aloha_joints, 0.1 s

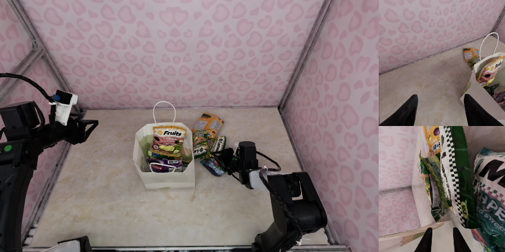R joints 6 93 35 23 -31 66, 381 -175 79, 63 59 -50, -33 -38 -87, 27. L joints 10 68 82 -44 34 18, 343 270 369, 79 -43 -43, -46 -89 2, 64. Camera -116 -66 880, 64 1 -77, -1 -100 -1
[0.182, 1.192, 1.427, -0.772, 0.602, 0.306, 0.69, 0.110, 1.624, 0.615, 0.395, -0.541, 1.156, 0.29]

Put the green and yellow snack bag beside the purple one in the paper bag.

[0.237, 1.071, 1.267, -0.643, 0.497, 0.226, 0.69, 0.109, 1.621, 0.623, 0.414, -0.582, 1.114, 0.28]
